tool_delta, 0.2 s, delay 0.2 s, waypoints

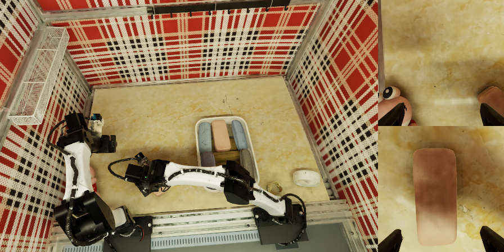R -160 891 274, -18 93 31, 79 -5 61, 91. L -365 804 389, 0 91 41, 100 -1 2, 89. Camera 977, -2 86 51, 100 2 0

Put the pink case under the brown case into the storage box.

R505491503504501500501 L499500500501499500499
